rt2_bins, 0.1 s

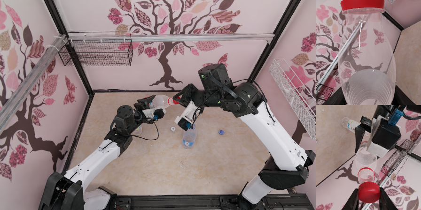R 286 -6 412, 51 61 -60, 5 68 73, 31. L 352 82 319, 75 -66 -2, -39 -42 -82, 60. Camera -137 74 874, 65 0 -76, -1 -100 -1

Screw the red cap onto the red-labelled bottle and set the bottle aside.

0 129 129 126 128 128 127 184 128 128 128 128 128 128 200
